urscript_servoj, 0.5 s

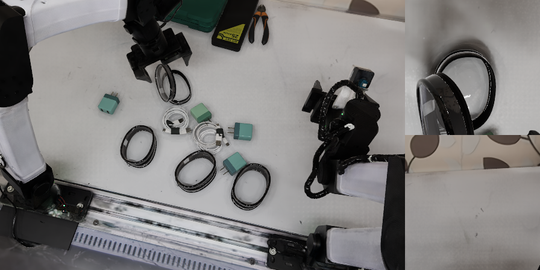R joints 3 84 14 54 7 3, 362 -296 107, 96 -5 -26, -6 -100 -3, 93. L joints -27 111 87 -57 6 -62, 353 110 84, 11 -16 -98, 57 -80 20, 92. Camera -85 -81 698, 42 10 -90, 22 -98 0
servoj([0.0584, 1.4657, 0.2437, 0.9400, 0.1155, 0.0523]) # right
rq_move(0) # right
servoj([-0.4663, 1.9372, 1.5116, -0.9909, 0.1057, -1.0844]) # left
rq_move(3) # left

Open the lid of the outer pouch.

servoj([-0.5367, 2.2491, 1.9327, -1.4751, -0.0640, -1.1796]) # left
rq_move(25) # left
